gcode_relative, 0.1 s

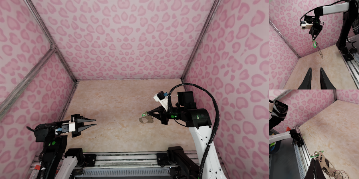R 162 -148 348, 24 88 -42, 81 -42 -41, 2. L 108 139 363, 11 -99 5, -87 -12 -49, 16. Camera -118 -65 885, 64 0 -77, -1 -100 -1

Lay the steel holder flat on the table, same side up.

T1 G91 G1 X6.7 Y-6.0 Z-2.4 A-1.6 B-0.7 C-1.6 S0.0
T2 G91 G1 X3.4 Y2.0 Z-0.9 A0.2 B0.8 C1.2 S16.1
